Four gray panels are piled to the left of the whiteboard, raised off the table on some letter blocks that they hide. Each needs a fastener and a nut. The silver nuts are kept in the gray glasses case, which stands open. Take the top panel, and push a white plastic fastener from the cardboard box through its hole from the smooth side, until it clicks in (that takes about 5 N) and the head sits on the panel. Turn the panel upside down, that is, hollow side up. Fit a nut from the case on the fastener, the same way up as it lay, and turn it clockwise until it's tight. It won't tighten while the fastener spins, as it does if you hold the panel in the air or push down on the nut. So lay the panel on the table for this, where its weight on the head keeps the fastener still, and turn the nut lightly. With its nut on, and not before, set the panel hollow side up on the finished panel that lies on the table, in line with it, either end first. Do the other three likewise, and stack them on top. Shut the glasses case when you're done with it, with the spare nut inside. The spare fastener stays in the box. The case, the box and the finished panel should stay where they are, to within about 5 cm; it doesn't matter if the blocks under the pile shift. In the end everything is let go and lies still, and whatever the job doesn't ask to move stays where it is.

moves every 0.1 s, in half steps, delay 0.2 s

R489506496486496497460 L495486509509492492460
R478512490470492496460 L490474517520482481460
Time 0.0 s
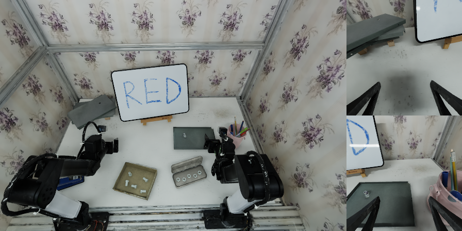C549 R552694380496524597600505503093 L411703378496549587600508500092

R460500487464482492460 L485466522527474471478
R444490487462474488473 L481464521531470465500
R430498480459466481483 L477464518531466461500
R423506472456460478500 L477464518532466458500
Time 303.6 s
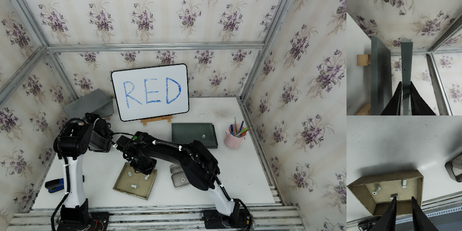C549 R465702331500600500593500462026 L377687407425493566507400497012

hold
R499502498499484498500
R498500496499468498500
R498500494499456498500
R497500493499450498500
R496500491499446498500
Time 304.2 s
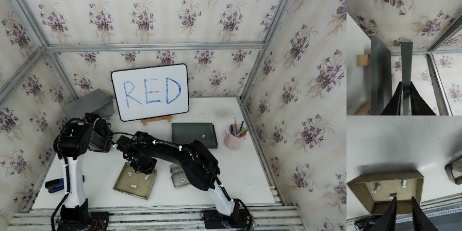C549 R465702331500600500595500470026 L377687407425493566507400497012

R496498491499444498500
R496498491499444498500
R496498491499442498500
R495498489499442498500
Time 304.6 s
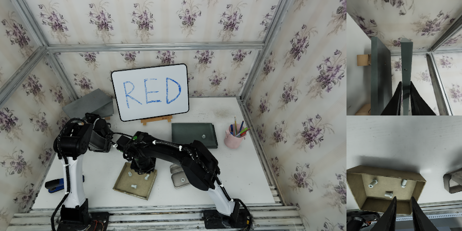C549 R465702331500600500600500493026 L377687407425493566507400497012

R494500487499442498500
R493500488499442498500
R493500488499442498500
R493500488499440498500
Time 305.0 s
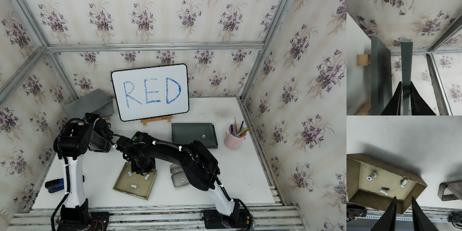C549 R465702331500600500599500516026 L377687407425493566507400497012

R493500488499440498500
R493502488497440499500
R492502486497442499500
R493502488497412499500
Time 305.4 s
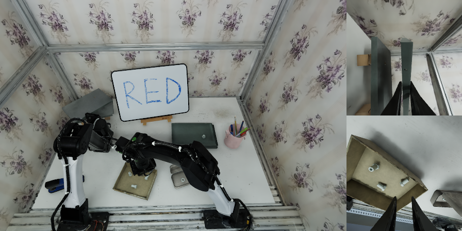C549 R465702330501600501589499545026 L377687407425493566507400497012

R493502488497384499500
R493502490497360499500
R493502490497348499500
R493502490497342499500
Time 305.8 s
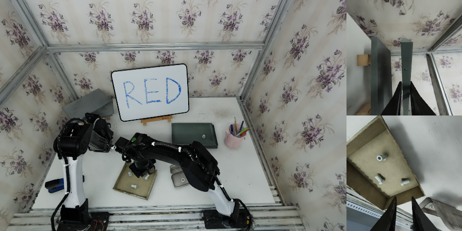C549 R465702329500600501563499578026 L377687407425493566507400497012

R493502490497338499500
R493502490497338499500
R493502490497336499500
R493502488497336499500
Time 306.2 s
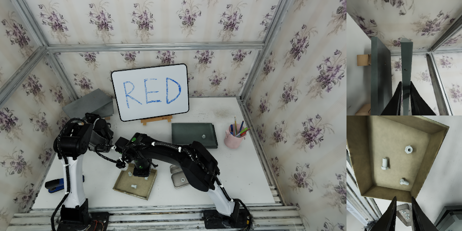C549 R466702330501600501494499600026 L377687407425493566507400497012

R493502488496336500500
R492502486496380500500
R492502486496424500500
R492502486496460500500
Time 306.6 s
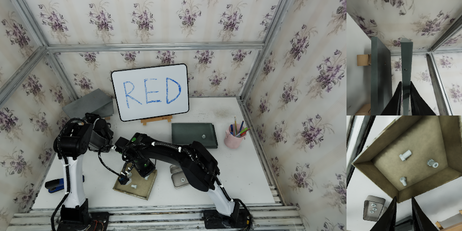C549 R466702330501600502427499569026 L377687407425493566507400497012

R492502486496478500500
R492502486496488502500
R492502486494494502500
R493502488494496502500
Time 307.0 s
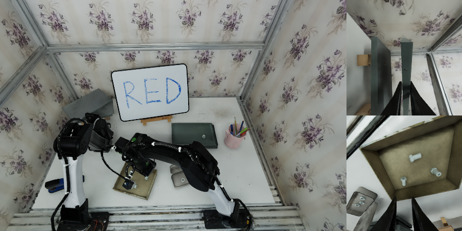C549 R466702330501600502414500551026 L377687407425493566507400497012

R494502492
R495502493
R498502494
hold
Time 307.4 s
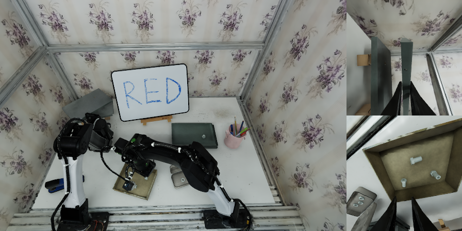C549 R466702329501600501412500548026 L377687407425493566507400497012

hold
hold
hold
hold
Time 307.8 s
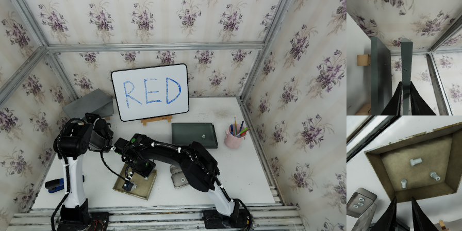C549 R465702329500600500412500548026 L377687407425493566507400497012

R491522504503502501500
R485540504504500505500
R484544503
R494552501
R499550503
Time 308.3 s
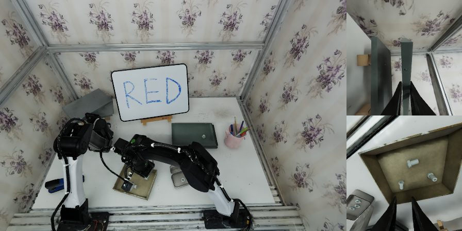C549 R464704329497600501412497547026 L377687407425493566507400497012

R505552502
R507550501498504494500
R505542502498504494500
R506538499498504494500
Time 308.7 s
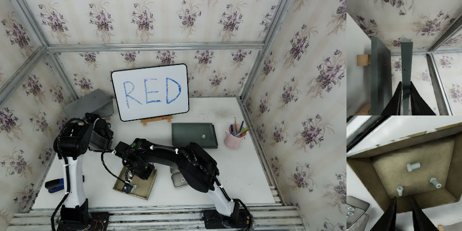C549 R463708329496600501412496547026 L377687407425493566507400497012

R514538496497502493500
R517538495496502491500
R517540495496502491500
R515536496496502491500
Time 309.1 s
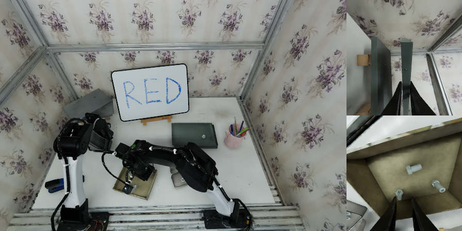C549 R463711329496600501412496547026 L377687407425493566507400497012

R515532496496502491500
R512526497497502493500
R512524497497502493500
R512524497497502493500
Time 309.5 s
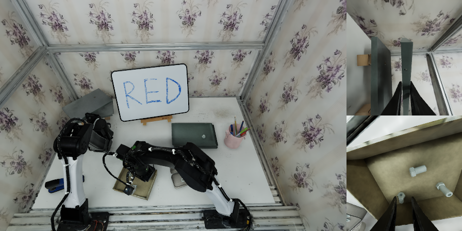C549 R464713328497600501412497547026 L377687407425493566507400497012

R512522497497502493500
R512520497498502494500
R508512499
R503504501
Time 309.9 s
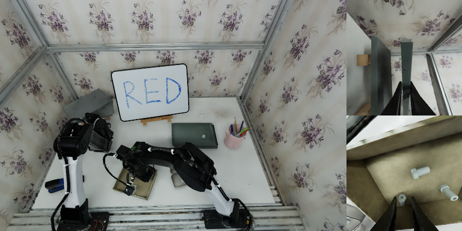C549 R464715328499600500412500547026 L377687407425493566507400497012

hold
hold
R499498503502500499474
R499498503502500499474
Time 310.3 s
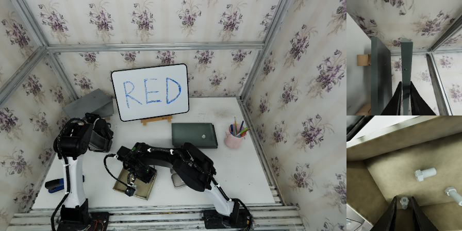C549 R465716328500600499412501548026 L377687407425493566507400497012

R499498503500500500486
R499498503500500500486
R499498503502500499486
hold
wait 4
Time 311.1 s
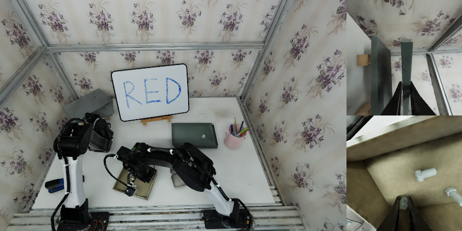C549 R465716328501600499412501548015 L377687407425493566507400497012

hold
hold
hold
hold
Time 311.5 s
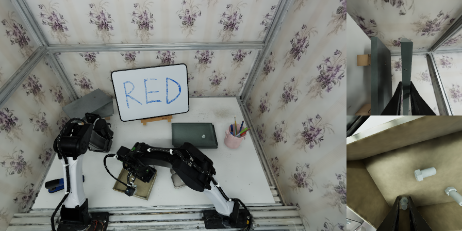C549 R465716328501600500412501548015 L377687407425493566507400497012

R508470494497500497490
R518442490495502493490
R526416485492502491490
R528426484492502491490
R513424494494512502490
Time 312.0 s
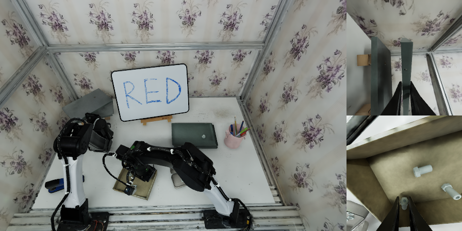C549 R465713328502600499412502548015 L377687407425493566507400497012

R493420509496522515490
R489430511496520517490
R488434518496530521490
R493446520493538520490
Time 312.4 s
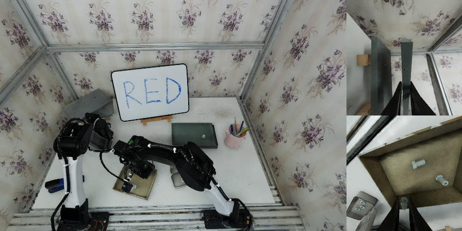C549 R465706328504600498414505551015 L377687407425493566507400497012

R495450524492546521490
R494448531492552523490
R492446532491554525490
R487444532492554527490
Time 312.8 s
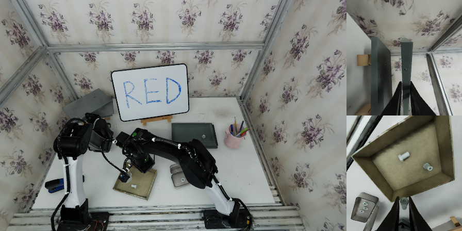C549 R464701334497600496426500568015 L377687407425493566507400497012

R482442534494554531490
R480440535494554531490
R481438537494554531490
R479438537494554531490
